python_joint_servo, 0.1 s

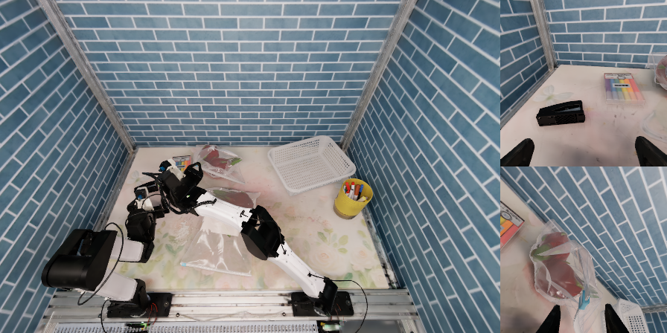R joints 59 144 132 -19 62 -28, 441 150 197, 96 -11 -25, 14 -58 80, 40. L joints -3 88 11 67 -16 0, 358 333 115, 96 23 -17, 23 -97 -5, 94. Camera -126 -62 889, 64 0 -77, -1 -100 0
right.servo_j([1.029, 2.514, 2.297, -0.335, 1.087, -0.485])
right.gripper.move(0.040)
left.servo_j([-0.057, 1.533, 0.190, 1.168, -0.285, 0.002])
left.gripper.move(0.094)

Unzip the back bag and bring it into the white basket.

right.servo_j([1.009, 2.530, 2.316, -0.306, 1.052, -0.500])
